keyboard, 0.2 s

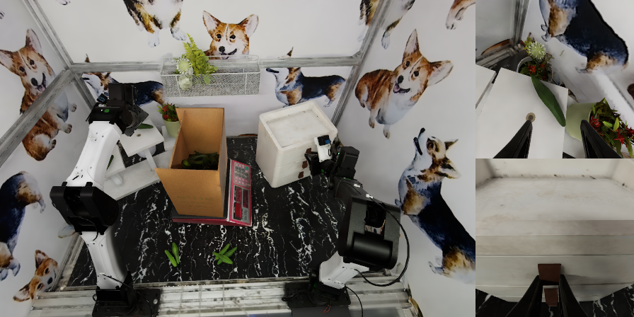R 284 664 583, -35 34 87, 93 0 37, 20. L -393 541 654, -26 64 72, 61 -47 63, 58. Camera 854, 0 76 65, 100 1 0

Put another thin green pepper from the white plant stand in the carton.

R> x3 L> f2
